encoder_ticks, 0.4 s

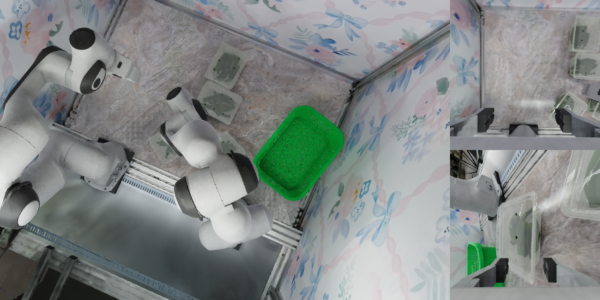R joints 42 16 4 -138 -16 114 -55, 267 -82 102, -25 -61 -75, 27 70 -66, 44. L joints -1 -38 1 -159 0 119 44, 325 305 312, -3 -1 -100, 2 -100 1, 78. Camera 172 -194 1425, 5 3 -100, 41 -91 -1
2530,2233,2097,476,1862,3344,1424,44,2042,1614,2060,242,2048,3402,2549,78

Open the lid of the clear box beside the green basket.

2526,2248,2097,485,1848,3342,1433,44,2042,1614,2060,242,2048,3402,2549,78
